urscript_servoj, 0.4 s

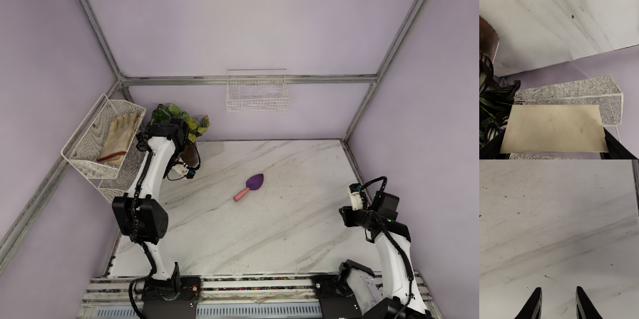R joints -26 48 33 -39 -18 -23, 236 -353 131, 63 6 -77, 8 -100 -1, 32. L joints -6 106 111 -86 -34 107, 375 360 251, 18 54 -82, -94 33 1, 78. Camera -117 63 888, 63 -1 -77, -2 -100 0
servoj([-0.4557, 0.8356, 0.5802, -0.6888, -0.3208, -0.4061]) # right
rq_move(167) # right
servoj([-0.1077, 1.8438, 1.9386, -1.5091, -0.5902, 1.8590]) # left
rq_move(39) # left

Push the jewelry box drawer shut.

rq_move(166) # right
servoj([0.0436, 1.8806, 1.9473, -1.4828, -0.6008, 1.8613]) # left
rq_move(54) # left
